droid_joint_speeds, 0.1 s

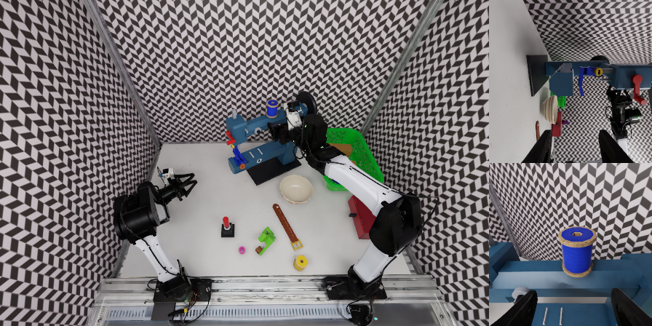R joints 26 99 88 4 -2 0, 497 -56 361, 87 46 -15, 47 -88 -1, 80. L joints 24 110 36 75 77 -89, 385 298 154, 60 -80 0, -1 0 100, 45. Camera -120 72 884, 63 1 -78, -1 -100 -2

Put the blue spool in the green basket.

[0.01, 0.00, 0.00, 0.00, 0.01, 0.01, 0.11, 0.00, 0.00, 0.00, 0.00, 0.00, 0.00, 0.50]
